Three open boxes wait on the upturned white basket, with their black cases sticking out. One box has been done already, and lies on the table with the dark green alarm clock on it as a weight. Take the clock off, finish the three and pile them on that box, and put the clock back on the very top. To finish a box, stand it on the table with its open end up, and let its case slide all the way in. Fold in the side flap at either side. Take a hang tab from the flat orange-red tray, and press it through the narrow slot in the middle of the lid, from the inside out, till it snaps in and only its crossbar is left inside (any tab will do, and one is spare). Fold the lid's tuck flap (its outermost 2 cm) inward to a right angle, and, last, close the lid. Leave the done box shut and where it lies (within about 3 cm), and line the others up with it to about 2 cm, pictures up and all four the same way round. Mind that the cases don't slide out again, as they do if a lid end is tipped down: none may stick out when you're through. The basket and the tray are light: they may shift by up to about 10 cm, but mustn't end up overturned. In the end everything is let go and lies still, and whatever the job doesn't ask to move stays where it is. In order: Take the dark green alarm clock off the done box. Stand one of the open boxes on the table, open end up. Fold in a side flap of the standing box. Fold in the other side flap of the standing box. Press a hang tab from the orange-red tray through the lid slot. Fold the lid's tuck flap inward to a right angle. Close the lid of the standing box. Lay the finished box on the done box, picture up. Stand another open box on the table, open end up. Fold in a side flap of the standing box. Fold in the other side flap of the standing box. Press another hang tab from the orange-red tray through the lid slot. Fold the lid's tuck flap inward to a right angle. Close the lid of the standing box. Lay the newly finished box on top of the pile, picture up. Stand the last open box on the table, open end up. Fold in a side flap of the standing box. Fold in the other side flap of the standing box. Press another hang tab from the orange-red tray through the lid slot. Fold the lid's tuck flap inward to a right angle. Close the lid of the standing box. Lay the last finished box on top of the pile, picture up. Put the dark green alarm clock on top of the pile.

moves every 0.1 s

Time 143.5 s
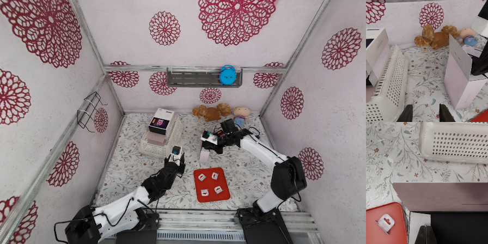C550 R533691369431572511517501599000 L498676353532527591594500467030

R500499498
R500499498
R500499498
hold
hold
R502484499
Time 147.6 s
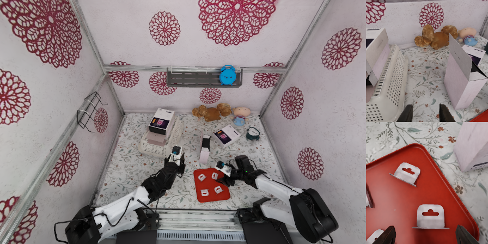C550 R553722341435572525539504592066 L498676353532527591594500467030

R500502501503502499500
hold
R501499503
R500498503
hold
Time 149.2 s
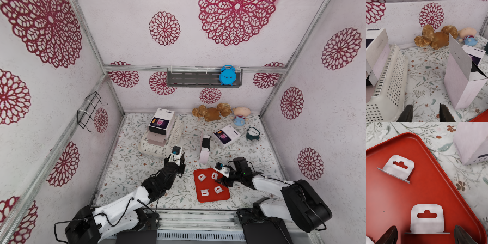C550 R553729342437573527541502591061 L498676353532527591594500467030

R500507502
R500504502
R500502501
hold
hold
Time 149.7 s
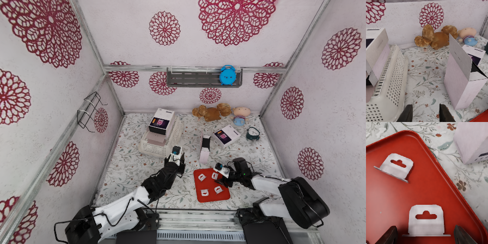C550 R553730342436572527541501591061 L498676353532527591594500467030

hold
hold
hold
hold
hold
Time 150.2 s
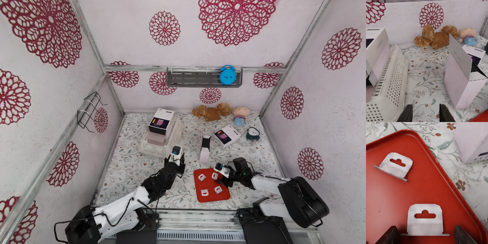C550 R553730342436572527540501592061 L498676353532527591594500467030

hold
hold
hold
hold
R501503501 L514505500503498499508
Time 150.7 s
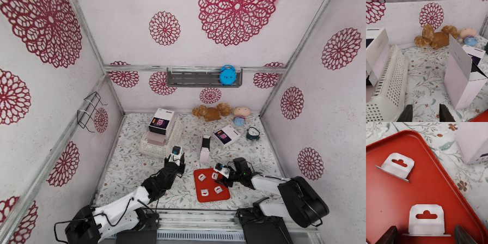C550 R553730342436572526539502592061 L498676353532527591594500467031

R502505500 L528510500505496498508
R502505500 L528510501506495498500
R501502500 L529510502508492497507
R501502499 L527504504510489494507
R501502499499501499494 L533500504513488492511
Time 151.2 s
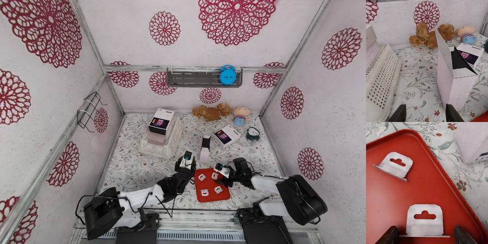C550 R553731342435571527539501592060 L512685352528524593595505470045

R502502499499501499494 L536500504513489492508
R502487499499501499488 L535493509514488490508
R502472499499501499488 L534489512514488490505
R501473500500501500491 L522487510511491491500
R501466507500501500493 L511487513508493493500
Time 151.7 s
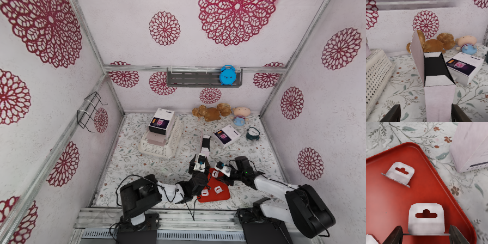C550 R553724343435570529540500592050 L526688355521511597598503479055

R504467506497500499494 L503488516505495495500
R505464506496500498494 L504491519504496497500
R503456508498499499504 L503497521502498500494
R503457505498498499500 L503501520501499501494
R504457505497498499500 L505502520500500501495
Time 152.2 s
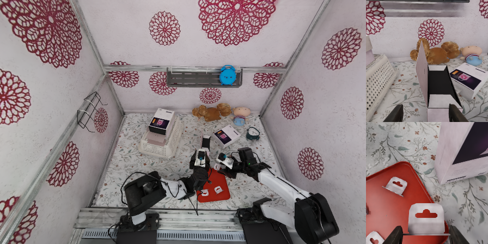C550 R554709348436571529541499591050 L526685361516507598599500484050

R503469501497498500500 L507502514
R501470506497496501500 L507503514500502501494
R500471511497494501500 L507504516500502502495
R499467517498493501500 L506504519
R496466524500491503500 L506504514
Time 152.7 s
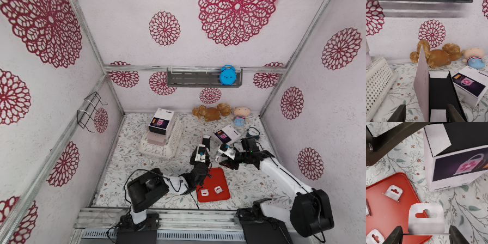C550 R555697356434570526538501593050 L527685367516507599599499484044

R494470525500490503500 L506503507
R494476522499490503500 L506503503
R494475523500489504500 L506503502
R494473525500488504500 L505503502
R494476520500490504500 L505503502
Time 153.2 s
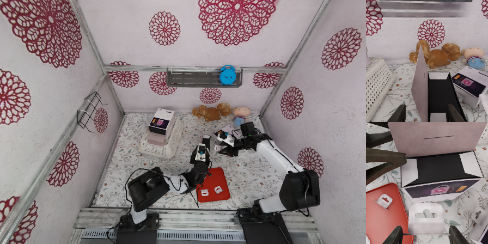C550 R554689369429568520528501596050 L527685368517507598599500483044

R490479518500490504500 L504503502
R488482512499491503500 L503501501
R487482514498492503500
R489486509498494503500
R488491502498495502500
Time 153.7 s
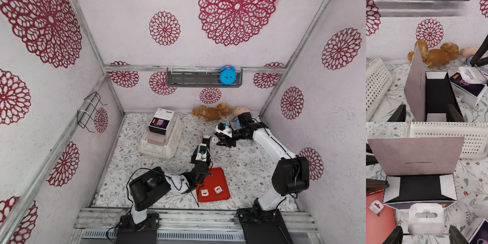C550 R551684378426566515520500598050 L528686368517507598598501483044

R486495497498497502500
R484496497498498501500
R483495498
R484496501
R487496503
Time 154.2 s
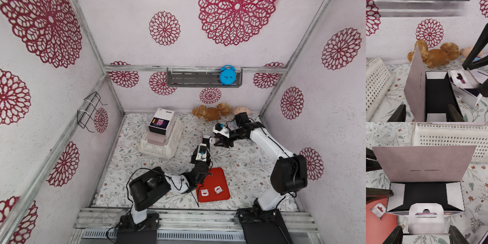C550 R547685377426566512518502598050 L528686368517507598598501483044

R487496504
R487495505
R490495504
R493495504
R496495503
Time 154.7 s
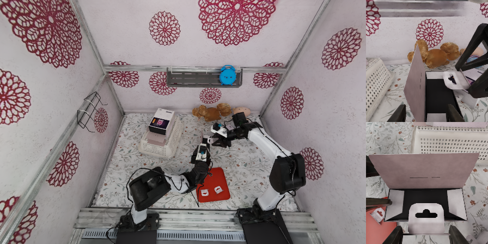C550 R544685378425565512518502598050 L528686368517507598598501483044

R496495503
R496495502
R497495502
R497496502
R499498501
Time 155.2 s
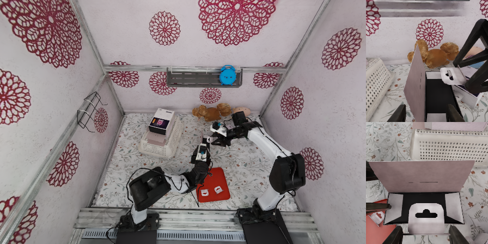C550 R543683378425565513518502598050 L528686368517507598598501483044

hold
R501502499
hold
hold
hold
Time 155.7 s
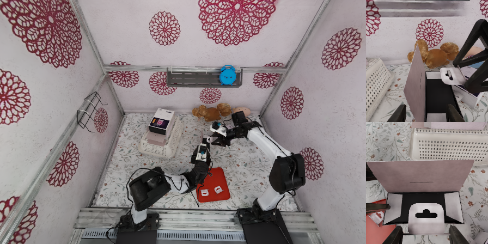C550 R543684378425565513518502598050 L528686368517507598598501483044

hold
hold
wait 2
R498500500500499501500 L498499498500500500494
R496500500 L496498496500499500494
R496500500 L495497495500499500488
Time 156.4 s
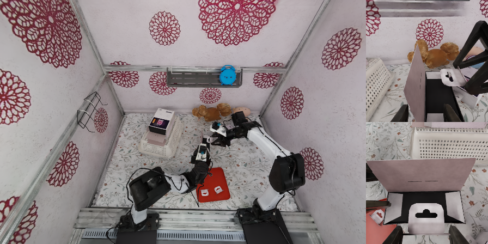C550 R543684378425566512518503598050 L528686368517507598598501483037

R494500500501498501500 L496497495500499500488
R493500501 L495498496500499500489
R494499501 L494498497500499500495
R495498502 L494498497
R497497503 L495498497
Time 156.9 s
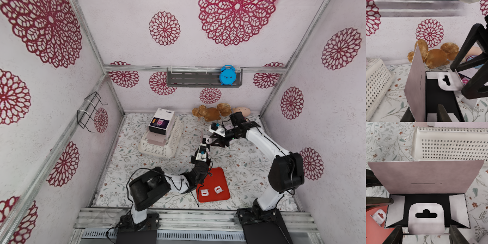C550 R542685377425566510517504598050 L528686368517507598598501483024

R498497503 L495498497
R498497503 L495497498
R498497503 L497497498
R498497503 L499499499
R498498502
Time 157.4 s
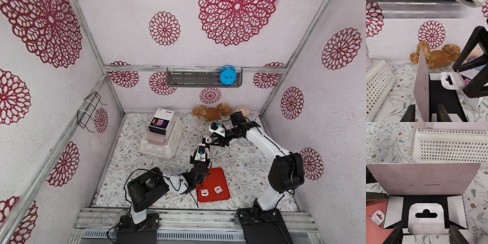C550 R542685378425565511517502599050 L527684367516506598599500484024

R498499501 L500503500
L500503500
L501502500
hold
hold
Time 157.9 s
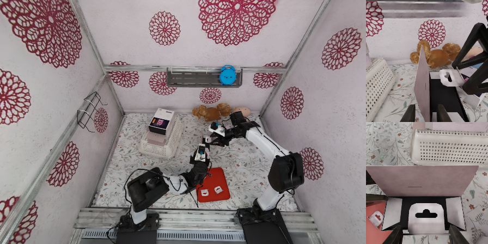C550 R541684379425565512517502599050 L526685367516507598599501484024

R498501499 L501500500500500500494
R495502500 L500499500500500500494
R493503500 L500499500500500500488
R492503501 L500499500500500500490
R493503501 L500500500500500500492
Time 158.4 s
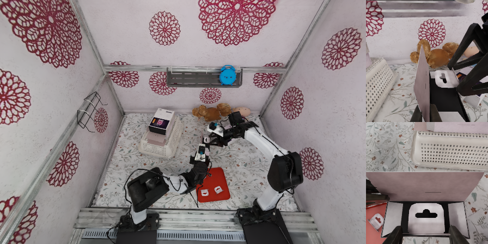C550 R539685378424565511516502599050 L526685367516507598599501484008

R494504502 L500500500500500500494
R493503502 L500500500500500500495
R493503502 L500501500
R495503502
R497502503 L500502500
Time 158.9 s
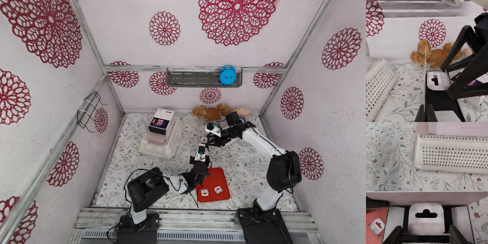C550 R536685378424564510516503599050 L526685367516507599599501484002

R498502504 L501502500500501500504
R498500504 L501503500
R499498503 L501502500
R499496503 L501502500
R500495503 L502502500
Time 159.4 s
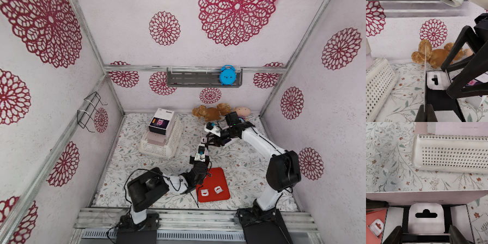C550 R535685379424564510516503599050 L526685367515507599599501485002

R500496502 L502502500
R501498501 L502502500
L501502500
L500502500
L500502500
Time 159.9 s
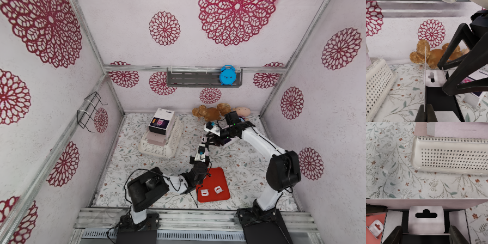C550 R535684379424564511516502599050 L526685367517507598599501483002

L499502500
L500502500
L499502501
L500502501
L500502501
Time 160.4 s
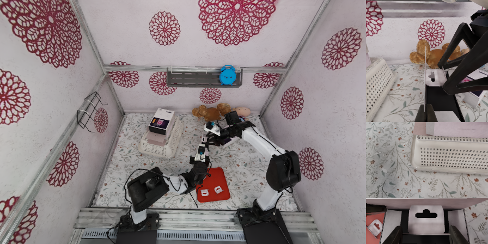C550 R535684379425565511517502599050 L526685367517507598599501483002

hold
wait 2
R495500501
R490500502 L500501500
R487500503
R486501504
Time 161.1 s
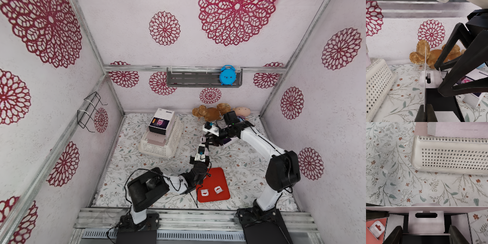C550 R533684379425566511516502599050 L526685367517506598599500483002

R487501506
R488501507
R491501507
R491501507 L499501500499500496500
R490501507 L498501500498500491500
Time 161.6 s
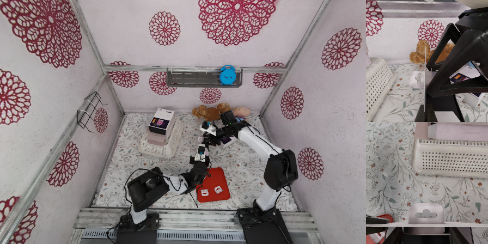C550 R530684379425566510517503599050 L526685367516506598599499484002

R491501506 L498501500498500490500
R492501506 L498501500498500487500
R493501505 L498501499497501485500
R494501505 L499501499498501488500
R495501505 L499501499498502492500
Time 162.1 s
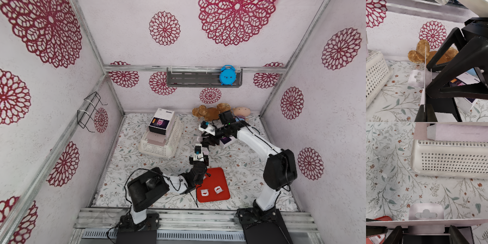C550 R529684380426566511517503598050 L526685368516506599598485485002

R496501505 L500501498499502495500
R496500504 L500501498499502497500
R497500503 L501501498
R498499502 L501501498
R498499501 L501501498
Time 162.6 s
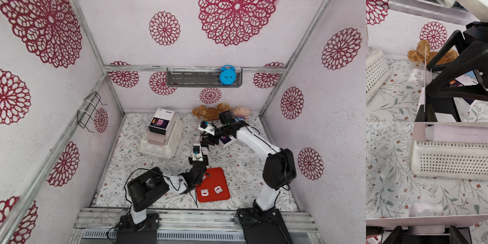C550 R528685381425566511517502598050 L525685368515506599597481486002

R498499500 L501501498
L502501498
hold
hold
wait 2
R500499500500500500520
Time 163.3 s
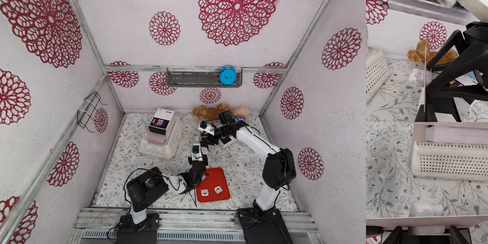C550 R528685381425565512517502599053 L525685368516506599597480486002

R500499500500500500520
R500499500500499500514
hold
hold
hold
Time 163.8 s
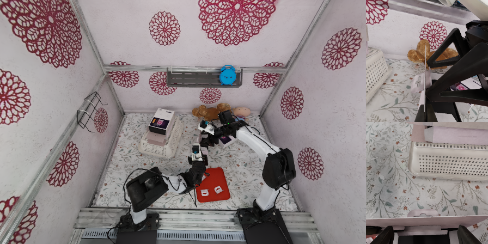C550 R528684381425565512517502599069 L524685368516506599597481486002

R509494502499500500509
R518487506499500500509
R532488506499500500505
R543493503
R537504496497499499494 L497501502
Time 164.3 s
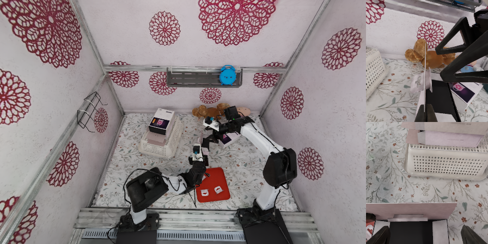C550 R535680385424564514518500598077 L526685367518506598597481483002

R523507490496498498494 L497501502
R510506487497498499488 L497500502
R506507486497498499488 L497501502
R505508487498499504488 L497500502
R504508489499499509488 L497500502
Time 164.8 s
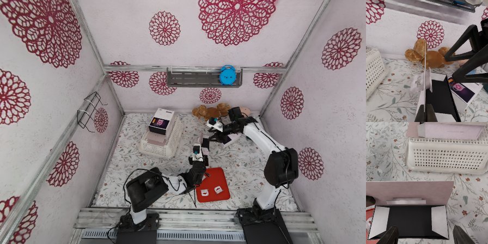C550 R539683384423563511517502599057 L526685367518506598597481483002

R502505491501499513488 L497500502
R501498495504500516488 L497500502
R501493498505501517488 L497500502
R500492499505501518488 L498500501
R496491501504501514488 L500500500501499506500
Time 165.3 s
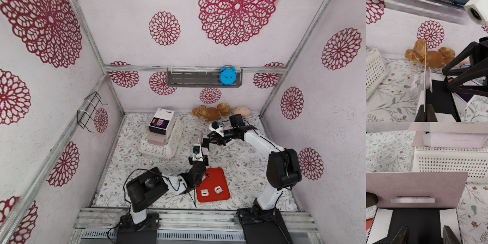C550 R538687382413549511515504599035 L526685367518507598597481483002

R492491501503501509488 L501500500502499511500
R489491501503501505488 L502500501503499516500
R488496500501501503488 L502500500503499518500
R492499497499501501488 L502500500502499513528
R497503496498502500489 L501501500502498508528
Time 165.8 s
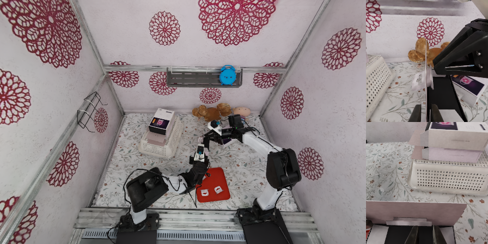C550 R533684384410542513515500599013 L526687367518509598598500482020

R502505497498502499493 L501498501502498503518
R504506497498502499500 L501490501503498497500
R504506496497502499500 L501485501504498494500
R504506496497502499500 L501484501504498493500
R504505497498502499500 L502484501504499493500
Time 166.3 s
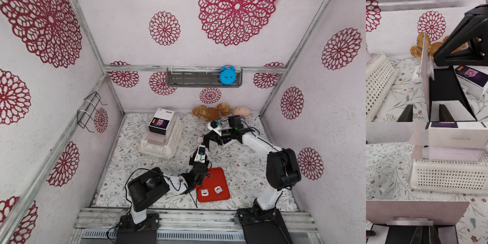C550 R533685383410542513515502599006 L526689367516511598598506483029

R503501499 L503484506504499493500
R502498500 L503484511504500494500
R502496501 L502488514503500496500
R501497501 L502494513
R501498501 L501498513
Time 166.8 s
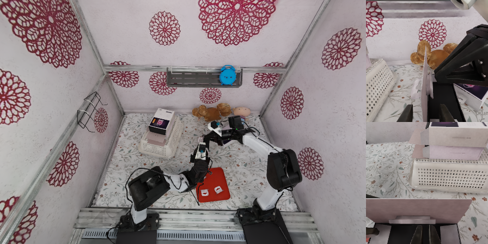C550 R534685383410542514516502599006 L527685370515507599599502485029

L502498512500501499506
L503498511500502499506
L503498511
L502501510
L502503507
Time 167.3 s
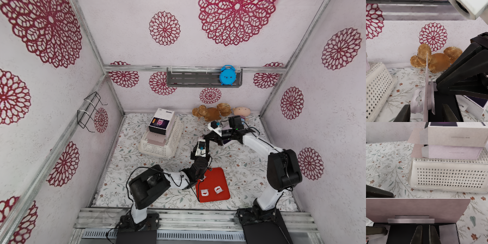C550 R534685383411543514517502599006 L527683373515506599599500485035

L502505504
L502504503
L502504503
L502504503
L501504503
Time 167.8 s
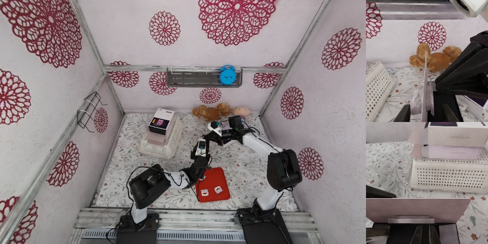C550 R534685383411543514517502599006 L528684374516506599599500484035

L501503502
hold
hold
hold
hold
hold
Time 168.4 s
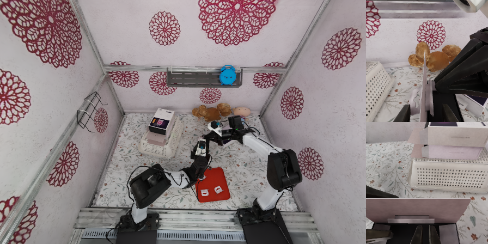C550 R534685383411543514517502599006 L528684374517507598599501483035

R500501500 L499500500500499500477
L500500500500499500477
R497502500 L500501500500500500475
R494502501 L500501500500500500487
R491501502 L499501499500500500495
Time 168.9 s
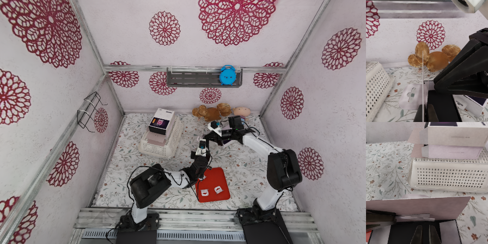C550 R533685383411543514517502599006 L528684374517507598598501483004

R489501503
R490501503
R491502504 L499502500
R491502505 L499502499
R491502505 L499502499
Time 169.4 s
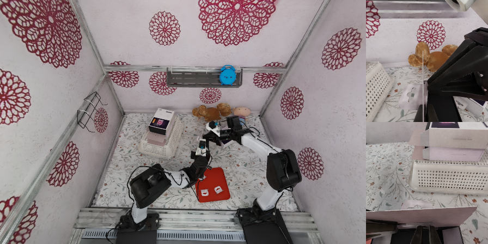C550 R531685383411543514517502599006 L528684374517507598599501483003

R492502505 L500502499
R494503505 L500502499
R494503505 L500502499
R494502505
R494503505
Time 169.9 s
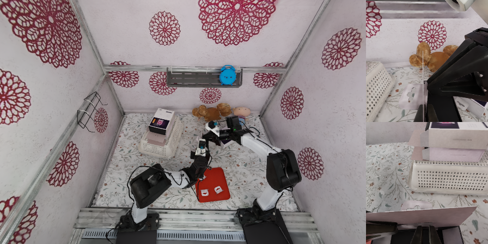C550 R530685383411543514517502599006 L527684374516507599599500484003

R495503505 L501502499
R497502504 L501502500
R499502502 L502502499
L503502499
L503502498
L503502498
L503501499
L503501499
R498501500 L503501499
R496501501 L503501499
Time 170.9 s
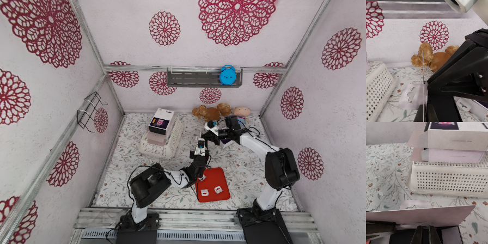C550 R529685384411542514517502599006 L526684375515506599599500485003

R497501501 L503501499
R497501501 L503501499
R498501500 L504501498
R498501500 L504501498
R498501500 L504501498
R498501500 L504501499
R498501500 L504501499
R498501500 L504501499
L504501499
L504501499
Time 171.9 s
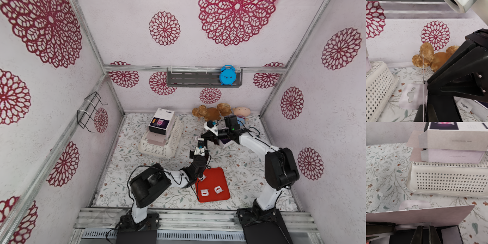C550 R529685384411543514517502599006 L526684375514506599599500486003

L504501499
L504501499
L504501499
L504501499
L504501499
R497501500 L503501499
R495501500 L503501499
R496501500 L503501499
R496501500 L504501499
R496501500 L504501498
R497501500 L504501498
R497501500 L504501498
R497501500 L504501498
R497501500 L504501498
R497501500 L504501498
R497501500 L504501498
R497501500 L504501498
R497501500 L504501498
